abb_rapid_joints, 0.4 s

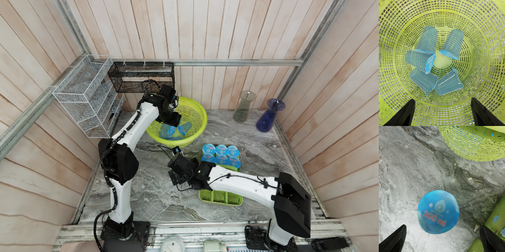R joints 65 105 76 -30 19 25, 245 80 118, 50 31 -81, 55 -83 2, 92. L joints -18 120 121 -67 0 0, 470 152 195, 39 -12 -91, -31 -95 -1, 71. Camera -51 28 799, 63 4 -77, 6 -100 0
T_ROB_R: MoveAbsJ [64.6,104.6,76.4,-29.9,19.3,24.7], vmax, fine, tool0;
T_ROB_R: g_MoveTo 92.3;
T_ROB_L: MoveAbsJ [-18.0,119.8,121.3,-67.2,-0.3,-0.2], vmax, fine, tool0;
T_ROB_L: g_MoveTo 70.6;

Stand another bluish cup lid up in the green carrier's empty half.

T_ROB_R: MoveAbsJ [65.4,105.1,76.4,-26.7,20.7,25.7], vmax, fine, tool0;
T_ROB_R: g_MoveTo 92.2;
T_ROB_L: g_MoveTo 70.2;
